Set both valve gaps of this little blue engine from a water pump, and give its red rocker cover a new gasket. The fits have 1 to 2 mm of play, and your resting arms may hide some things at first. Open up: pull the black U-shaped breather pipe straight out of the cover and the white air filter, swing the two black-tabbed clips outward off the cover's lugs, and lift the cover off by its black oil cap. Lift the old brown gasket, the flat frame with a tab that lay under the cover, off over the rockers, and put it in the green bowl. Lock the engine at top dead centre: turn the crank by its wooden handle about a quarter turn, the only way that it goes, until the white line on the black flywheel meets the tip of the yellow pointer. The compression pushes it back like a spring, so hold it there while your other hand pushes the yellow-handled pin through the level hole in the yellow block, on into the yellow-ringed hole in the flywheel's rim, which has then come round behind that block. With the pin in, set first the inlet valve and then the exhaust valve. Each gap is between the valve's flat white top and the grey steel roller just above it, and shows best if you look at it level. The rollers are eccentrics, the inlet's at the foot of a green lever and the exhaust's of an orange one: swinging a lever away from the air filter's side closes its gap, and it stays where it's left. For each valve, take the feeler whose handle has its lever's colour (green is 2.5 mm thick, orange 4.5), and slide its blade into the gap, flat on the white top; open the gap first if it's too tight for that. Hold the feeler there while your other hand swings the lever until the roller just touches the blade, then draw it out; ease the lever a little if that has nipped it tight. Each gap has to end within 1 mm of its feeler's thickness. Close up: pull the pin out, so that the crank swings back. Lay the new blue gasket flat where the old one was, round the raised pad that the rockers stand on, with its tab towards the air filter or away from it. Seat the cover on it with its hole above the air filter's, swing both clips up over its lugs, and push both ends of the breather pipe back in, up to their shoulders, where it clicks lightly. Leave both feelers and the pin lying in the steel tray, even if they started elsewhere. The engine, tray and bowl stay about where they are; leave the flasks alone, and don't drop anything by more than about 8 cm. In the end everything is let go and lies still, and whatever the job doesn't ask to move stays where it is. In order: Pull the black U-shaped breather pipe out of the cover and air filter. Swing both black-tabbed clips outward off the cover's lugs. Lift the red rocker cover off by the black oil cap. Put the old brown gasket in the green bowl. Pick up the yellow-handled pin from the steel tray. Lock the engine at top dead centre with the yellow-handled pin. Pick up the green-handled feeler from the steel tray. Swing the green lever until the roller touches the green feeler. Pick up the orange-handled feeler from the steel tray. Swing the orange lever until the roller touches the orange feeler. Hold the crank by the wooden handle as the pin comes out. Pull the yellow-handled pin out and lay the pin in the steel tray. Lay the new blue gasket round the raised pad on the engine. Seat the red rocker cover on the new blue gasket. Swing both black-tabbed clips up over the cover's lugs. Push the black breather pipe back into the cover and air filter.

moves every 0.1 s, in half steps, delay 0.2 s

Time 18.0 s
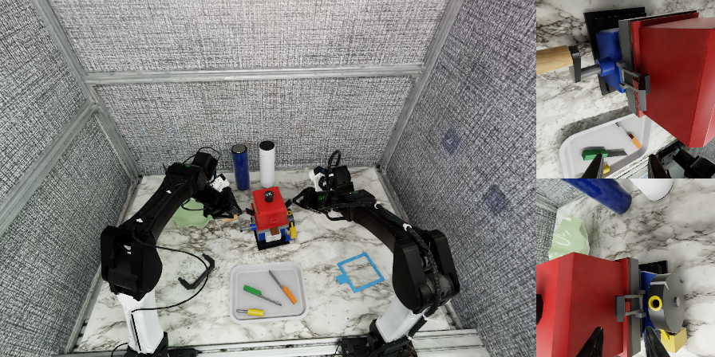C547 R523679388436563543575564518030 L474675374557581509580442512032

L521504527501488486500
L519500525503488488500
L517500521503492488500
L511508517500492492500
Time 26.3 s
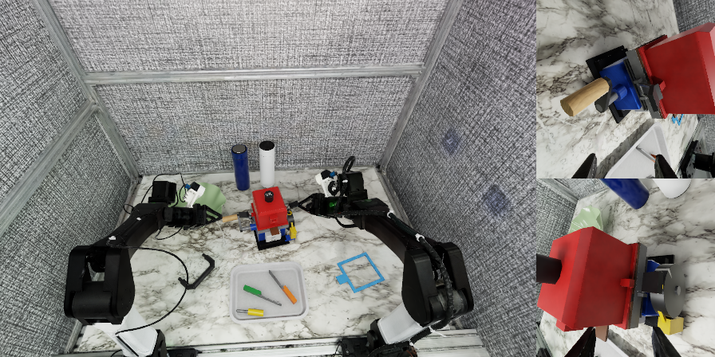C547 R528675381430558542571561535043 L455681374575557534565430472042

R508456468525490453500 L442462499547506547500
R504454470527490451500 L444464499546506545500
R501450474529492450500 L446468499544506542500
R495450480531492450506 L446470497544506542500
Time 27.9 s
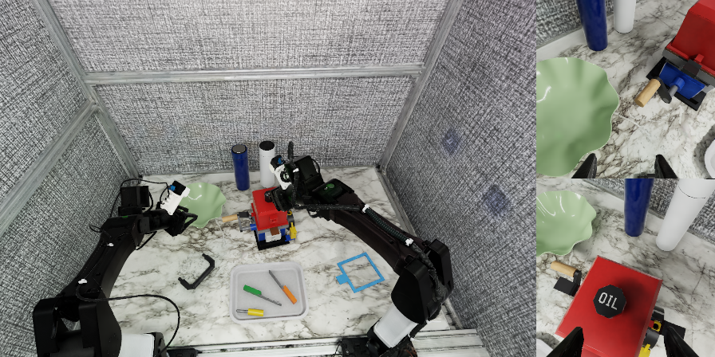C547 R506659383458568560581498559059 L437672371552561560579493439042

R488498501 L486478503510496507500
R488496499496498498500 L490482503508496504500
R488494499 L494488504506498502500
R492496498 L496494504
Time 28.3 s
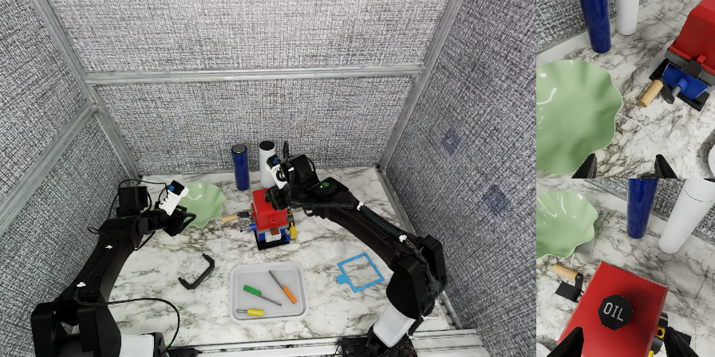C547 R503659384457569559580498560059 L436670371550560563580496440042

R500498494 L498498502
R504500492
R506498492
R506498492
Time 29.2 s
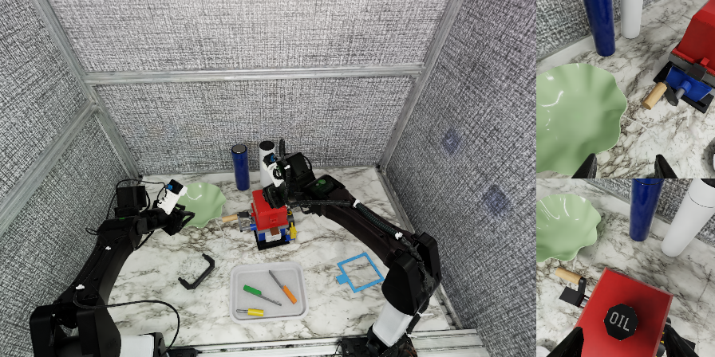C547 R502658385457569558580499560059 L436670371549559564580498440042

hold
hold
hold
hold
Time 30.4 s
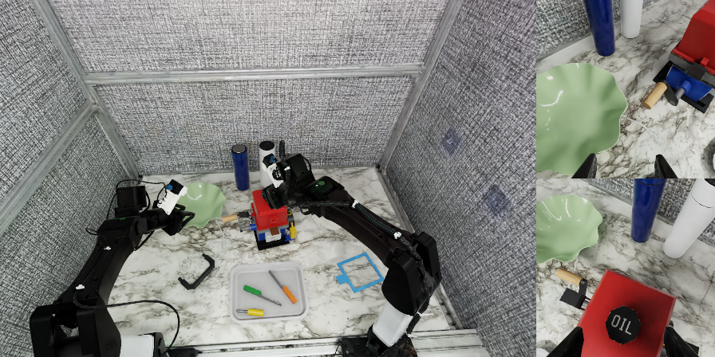C547 R501662386455567559579499561059 L436670371549559564580498440042

R493526512
R496528508
R498532506
R496532506500500498500
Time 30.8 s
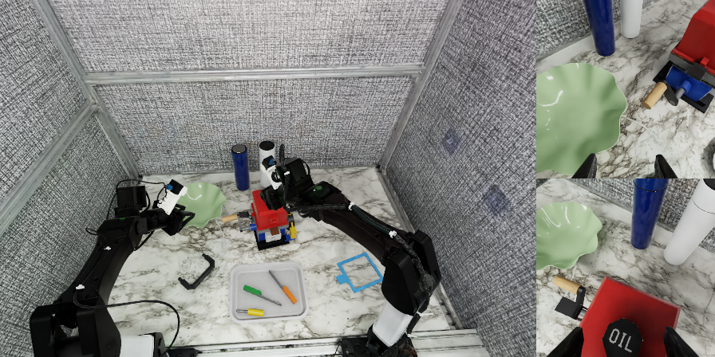C547 R499663387454564561579499561059 L436670371549559564580498440042

R498534506
R498536506498502496500
R500534502
R500530502
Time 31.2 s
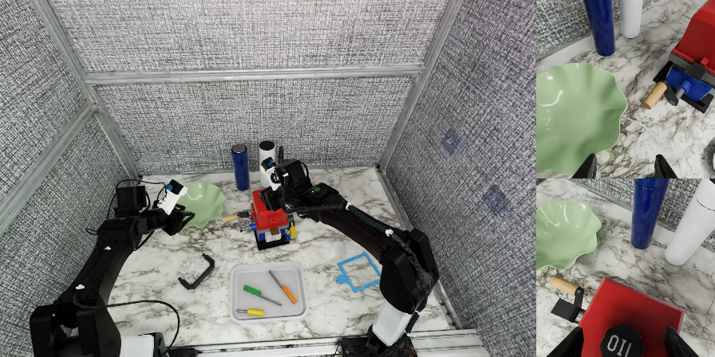C547 R499665388454564561579499561059 L436670371549559564580498440042

R502524500
R500522500
R500522498498500498495
R502522498498500498495
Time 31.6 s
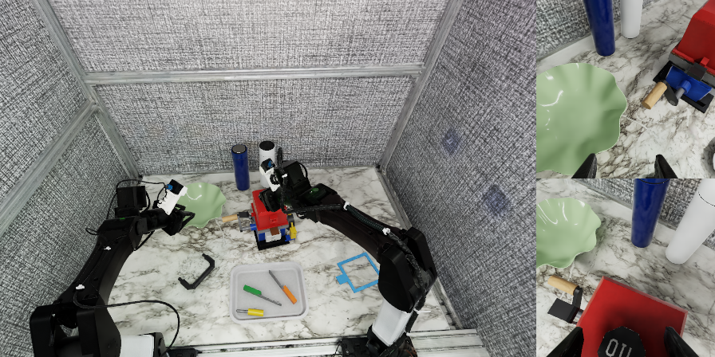C547 R499666389454565561579499561059 L436670371549559564580498440042

R502522498
R502520498
R500510500
hold
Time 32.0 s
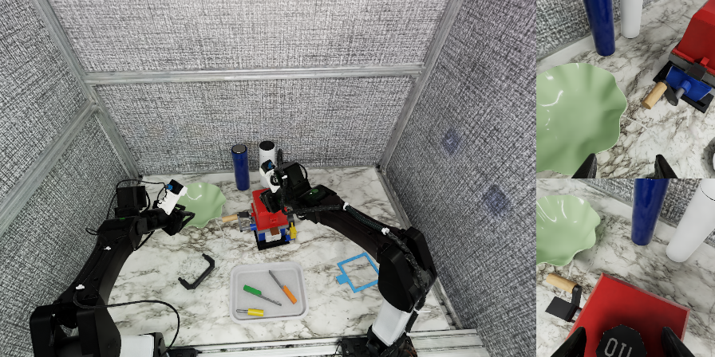C547 R499668388455566560579499561055 L436670371549559564580498440042

R500500498498500498460
R502500496496500498460
R502500496496500498464
R502500496496500498468
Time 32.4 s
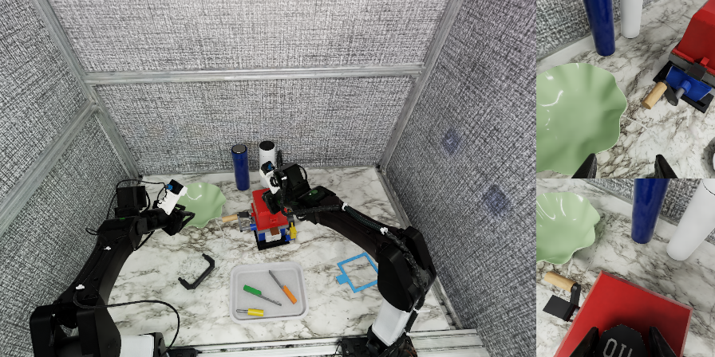C547 R499669388454566560579499561032 L436670371549559564580498440042

R502500496496500498468
R504500496496502498468
R502500496
R504500496
R502502496
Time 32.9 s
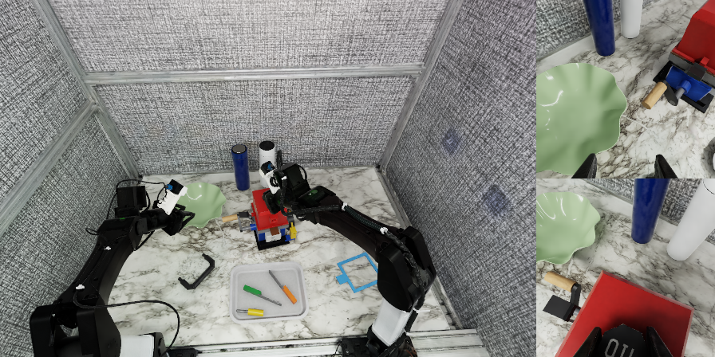C547 R499669388455566560579499561032 L436670371549559564580498440042

R502502496
R504502496
R504502496
R502502496
R502502496
R502502496
R502502496
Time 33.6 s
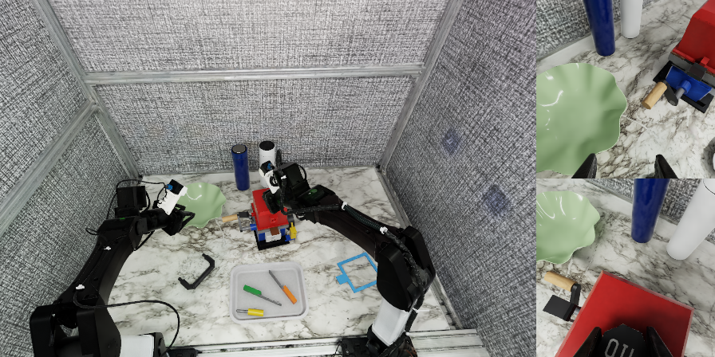C547 R499669388455566560580499561032 L436670371549559564580498440042

R502502496
R502502496
R502502496
R502502496
R502502496
hold
R502490498
R502480498
R500466498
R500456500
R496442506
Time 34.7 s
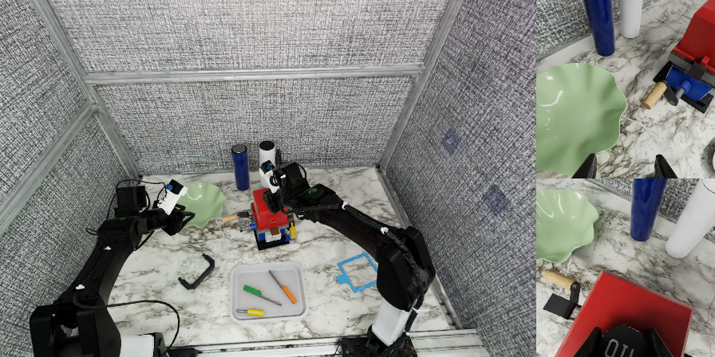C547 R500668388457568559580499560032 L436670371549559564580498440042

R492426508506496504490
R490412507506494504490
R490402507506492506490
R505394510506494506490
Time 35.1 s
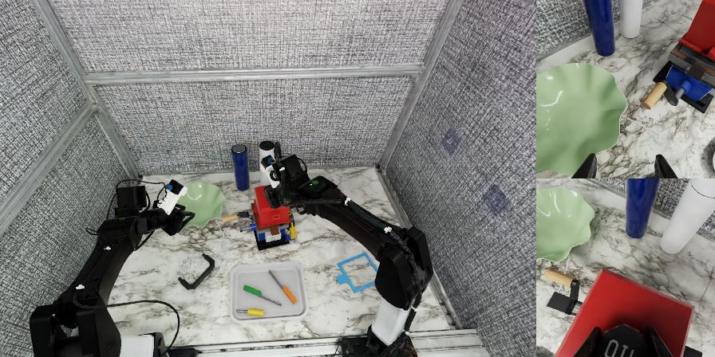C547 R501661388460571558581498558032 L436670371549559564580498440042

R521390513508496508490
R545412521510500507490
R566434532512506507490
R576452534512508505490
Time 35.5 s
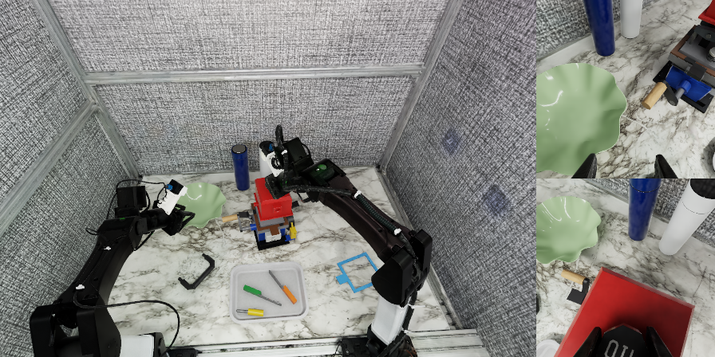C547 R504648386460573556581500558032 L436670371549559564580498440042

R576438536520506509490
R570418538529504514490
R568404540537504516490
R570418544539504514490
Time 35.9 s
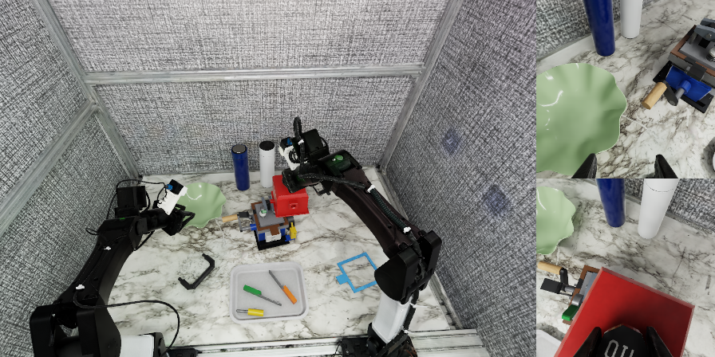C547 R519649389467577555587501550032 L436670371549559564580498440042

R569436550539506512490
R567448558539506512490
R559462559539510510490
R553470559542512508490
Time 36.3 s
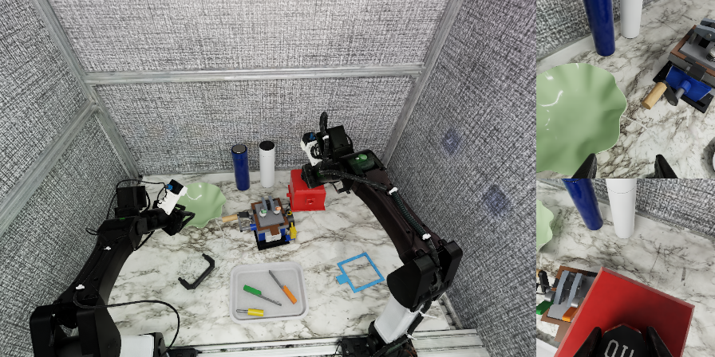C547 R533648391471575559591502542032 L436670371549559564580498440042

R551476555542514506490
R537460554544510506490
R535464556544510506490
R537470558544510508490
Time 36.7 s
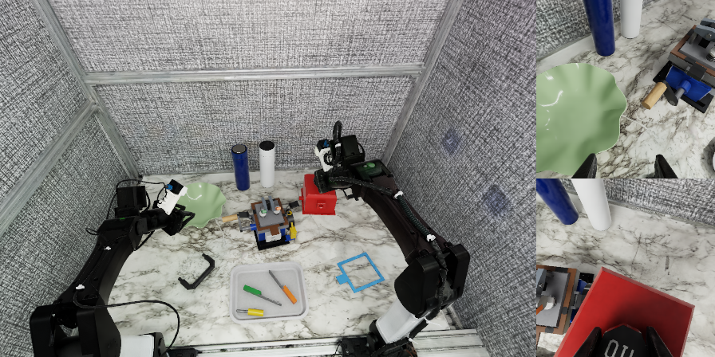C547 R543657393477576561594501534032 L436670371549559564580498440042

R543484554544512508490
R545492555542514506490
R543494558542512504490
R541490560542512504490
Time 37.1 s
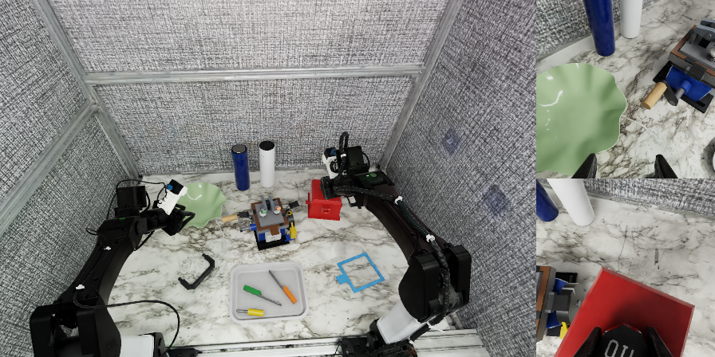C547 R550667394482576562596501527032 L436670371549559564580498440042

R531468560544510504490
R535472560544510504490
R537478560544510504490
R547494559542512504490
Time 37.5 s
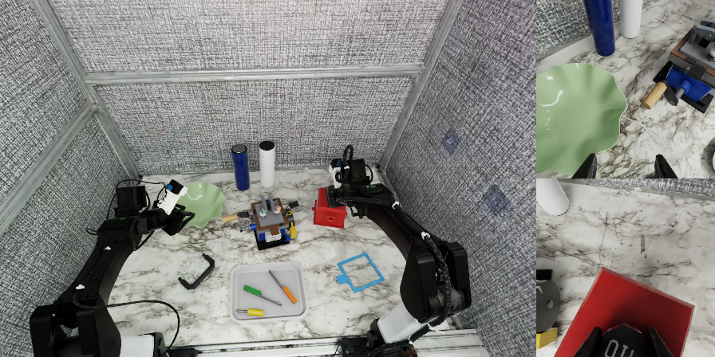C547 R555677395487576564598500521032 L436670371549559564580498440042

R535478556538510502490
R533482558538510502490
R533490560536508502490
R539512554532510500490
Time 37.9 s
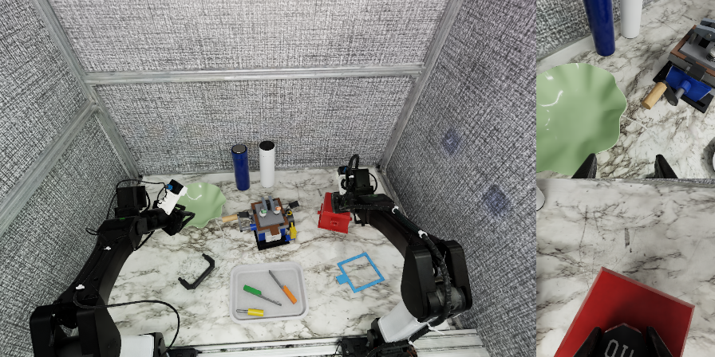C547 R562684396491574566599500514032 L436670371549559564580498440042

R533508550528508500490
R523500547528504500490
R511488549532500500490
R509486549532500500490
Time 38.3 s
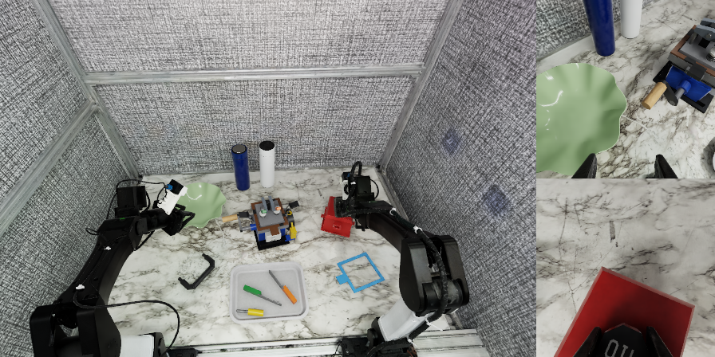C547 R566693396494576565600499509032 L436670371549559564580498440042

R510490545530500500490
R508478544530500500490
R508474544530500500490
R508476542528498500490
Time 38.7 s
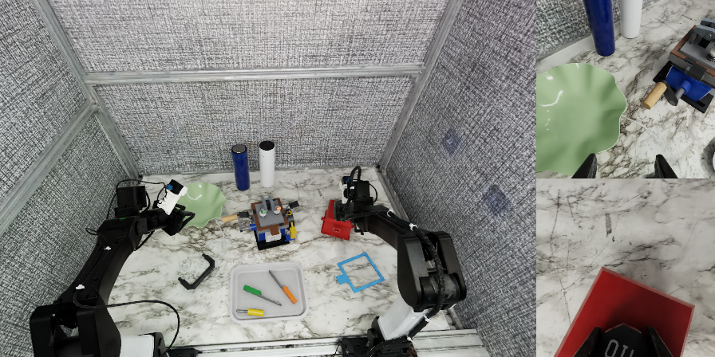C547 R567697396495575566600500509032 L436670371549559564580498440042

R508480540526498499490
R508480538524498499490
R506486534522498499490
R506492530520498497490
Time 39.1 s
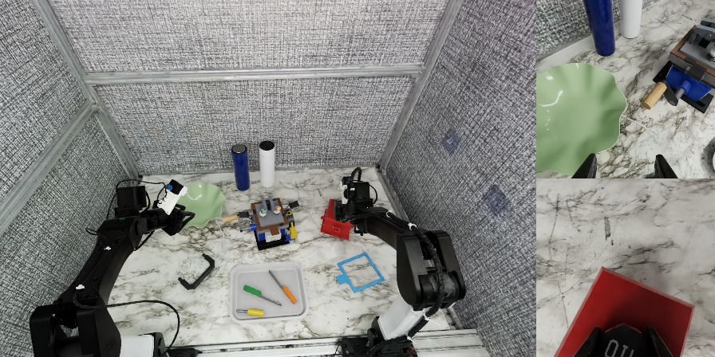C547 R567697397495573568600500508032 L436670371549559564580498440042

R506496528518498497490
R507494526518498497490
R507494526516498497490
R507494524516498497490
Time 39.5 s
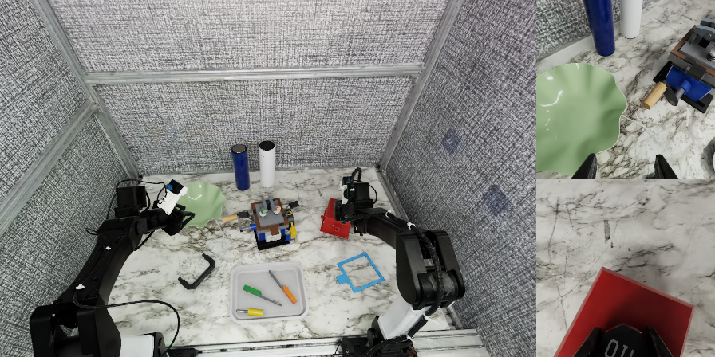C547 R567698398495572569600500508032 L436670371549559564580498440042

R507494524516498497490
R507492524516498497490
R507494524516498497490
R505492522514498499490
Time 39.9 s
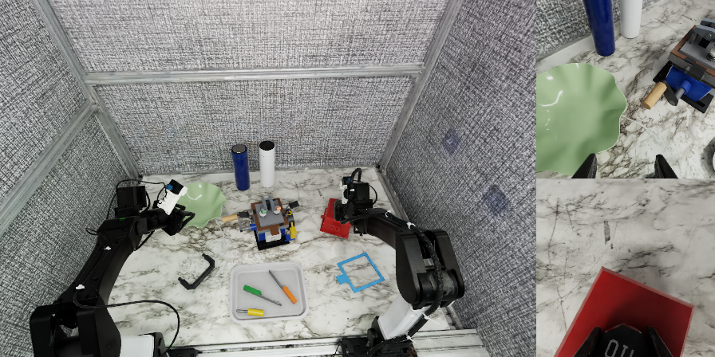C547 R567698398495572570600500508032 L436670371549559564580498440042

R503492518512498499490
R503492516510498499490
R501492514508498498490
R501492512508498498490
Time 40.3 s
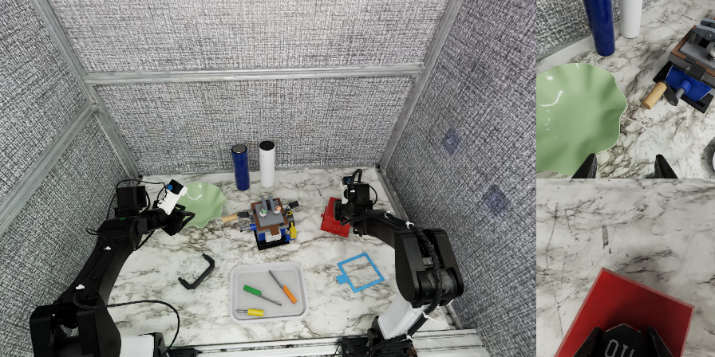C547 R568698400495570572600499508032 L436670371549559564580498440042

R502492508506498498490
R500492506
R500492506
R502492504
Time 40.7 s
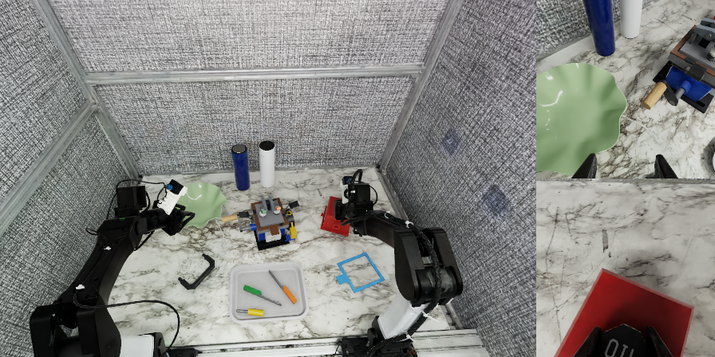C547 R568698400494568573600499509032 L436670371549559564580498440042

R502494502
R502494502
R502494502
R502494502
R502494502
R502494502
R502494502
R502494502
R502494502
R502494502
R500492502502502500514 L510498505500486500500
R502492502502502500507 L520496509500472500500
R502490498498502500519 L544494506502460500500
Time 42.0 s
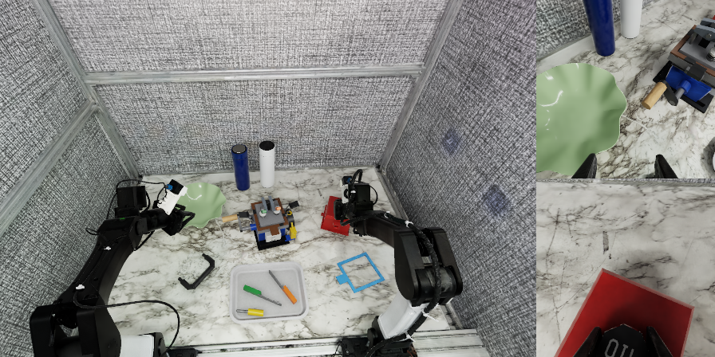C547 R568698401494568573600498510032 L436670371549559564581497441042

R496488492496500504510 L560490505504452498500
R493480490494500504507 L562494505506446498500
R493474486492498504500 L556498509506442498500
R493470486494498504500 L533498514506444498500
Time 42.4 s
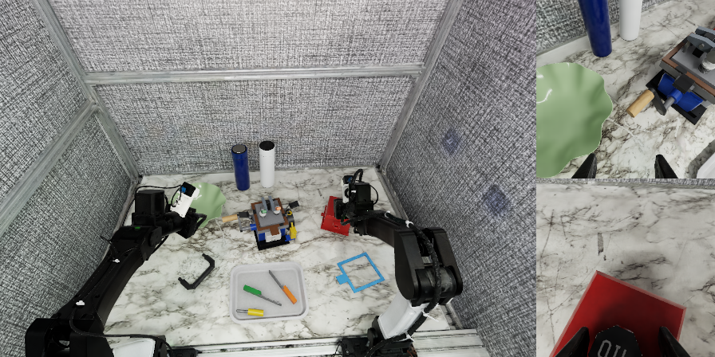C547 R569697401497568573600497508051 L449670368541560569587497451042

R491456485498498504500 L531496514508444498500
R491450485500498504500 L537490512512442499500
R491446487502498504500 L541492510512444499500
R491458489 L546506507510446501505
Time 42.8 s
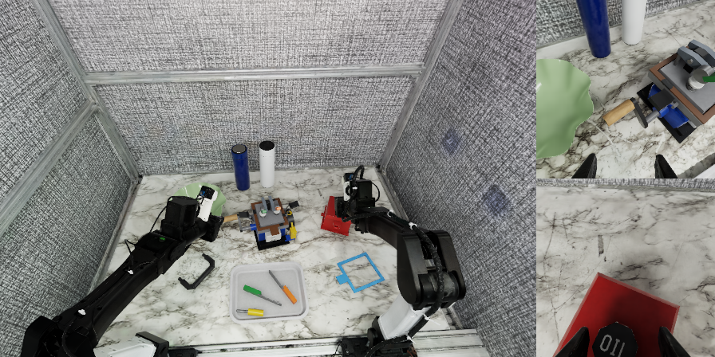C547 R569693400497568573600496508051 L461670367529558576594497467042

R491476489 L540514506510444503505
R491492489496496506500 L540510506512444503500
R489496489496496504500 L544508504514446503500
R490492491 L544510502514446503500
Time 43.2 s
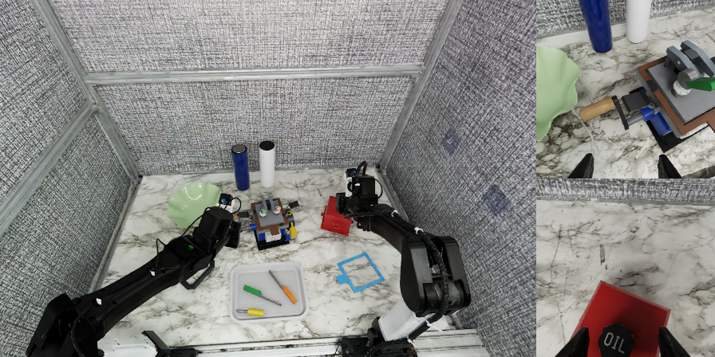C547 R569688400497567574600496508051 L474675364515559579598500482046

R492490496 L542518498514446505500
R494492500 L522514499512456507500
R494496502 L520518497512458509500
R496500500 L526522493510460509500
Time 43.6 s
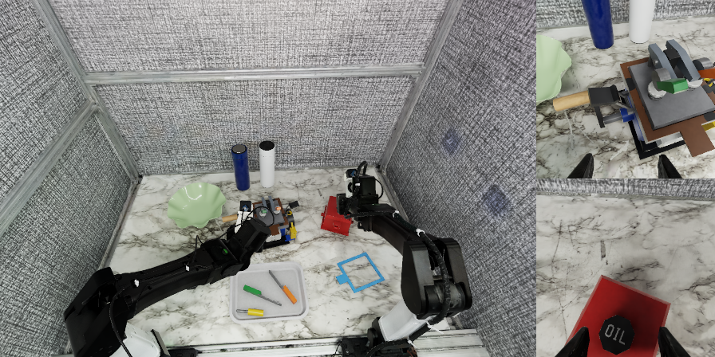C547 R569687399496568574600497508051 L487679362501557582600500498046

L542528492509460511500
L533528488507468512500
L523522491509472513500
L514514495509474511500
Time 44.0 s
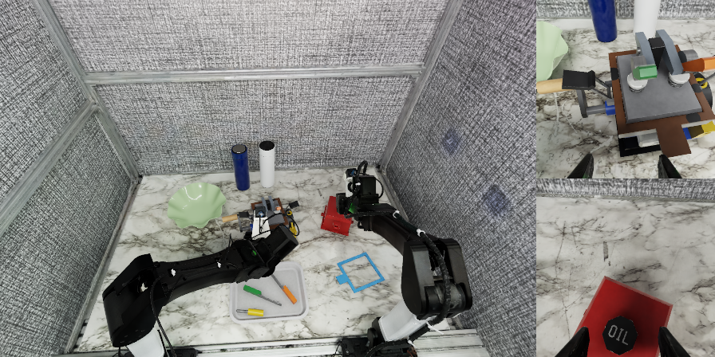C547 R569687399495567574600497509051 L496684360490557582599501511046

L518510501511478511500
L516510501509480511500
L510510497509484513500
L506508498509486513500
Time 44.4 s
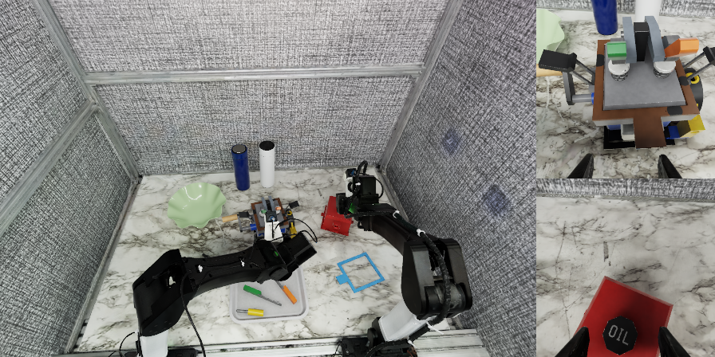C547 R569687399495567574600497509051 L502687360484556581598500519046

L500506500509488515500
L496504500507490514500
L496500504507492514500
L500498508509494513500
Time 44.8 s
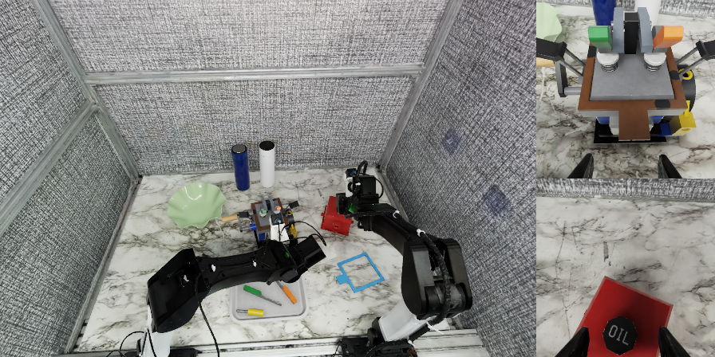C547 R569687399495567574600497509051 L505688360482556581597498523046

L503498510509496513500
L501500510509496513500
L498500508509496513500
L494500506509496513500
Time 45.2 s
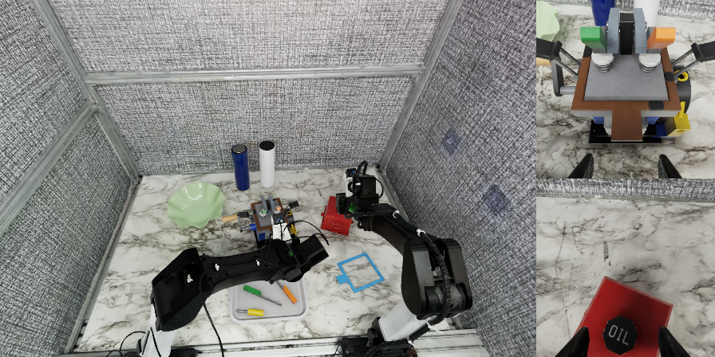C547 R569687399495567574600497509051 L507688360482556581597497524046

L494500506509496513500
L494500506509496513500
L492500504509496513500
L494500504507498512500
L494496502506498508500
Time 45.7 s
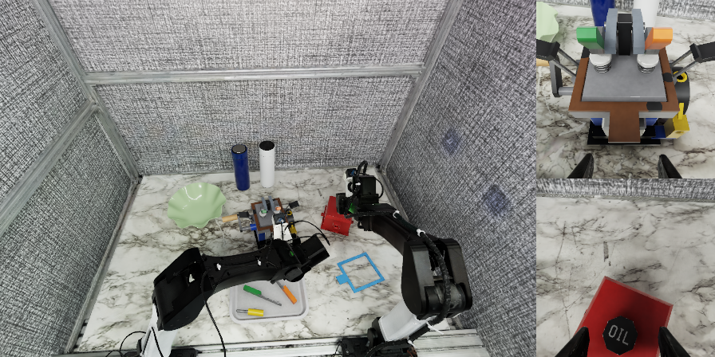C547 R569687399495567574600497509051 L507688361480554582597499524046

L496494502504498506500
L496496502
hold
L498504498
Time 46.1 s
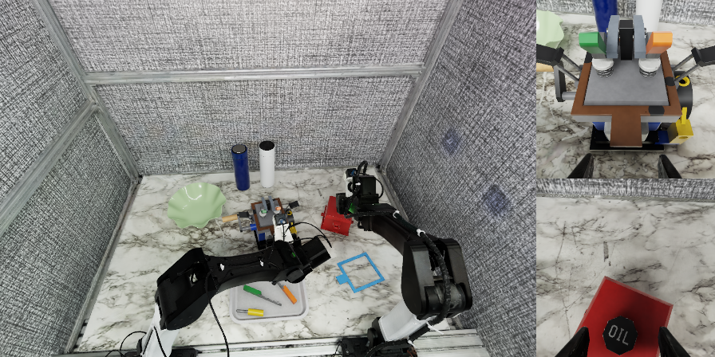C547 R569687399495567574600498509051 L506687361478551583597500525046

L498504498
L500504498
hold
hold
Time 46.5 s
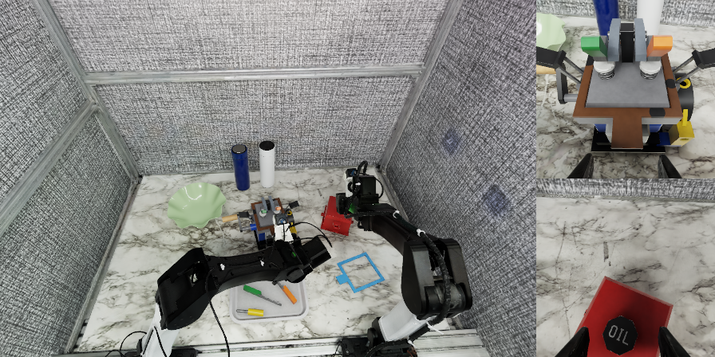C547 R569687399495567574600498509051 L506688361477551583597501526046

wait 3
L503514514498502496500
L503524526498504492500
L504532534496504492500
L500532528494504492500
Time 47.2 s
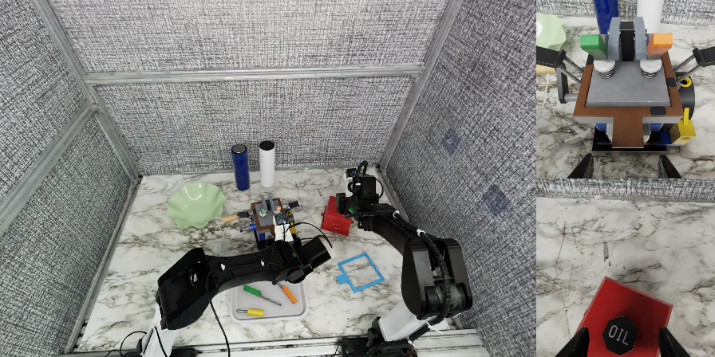C547 R569687399495567574600498509051 L507688362478550584597501524046

L496530528494502494500
L495528524496502496500
L493526522
L489528519
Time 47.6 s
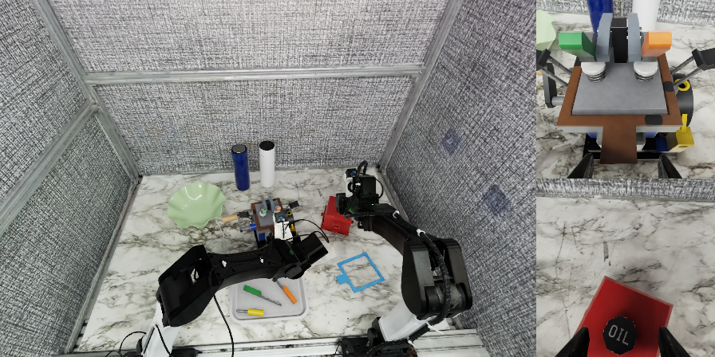C547 R569687399495567574600498509051 L507691366480551583597499524046

L487526517494500500500
L489524513
L491520510
L496514506
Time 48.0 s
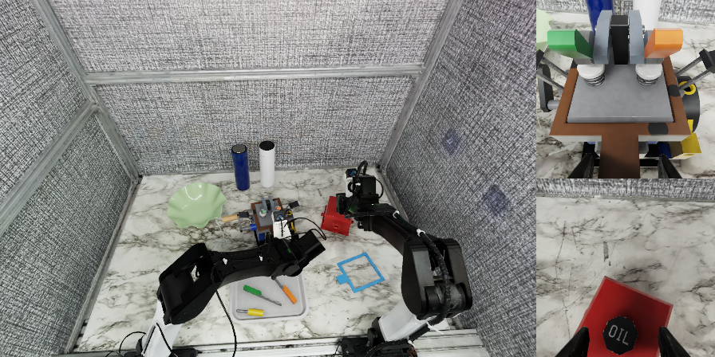C547 R569687399495567574600498509051 L505693368479552583597500524046

L496512504
L496512504
L496506504500500498460
L494498500504498500460
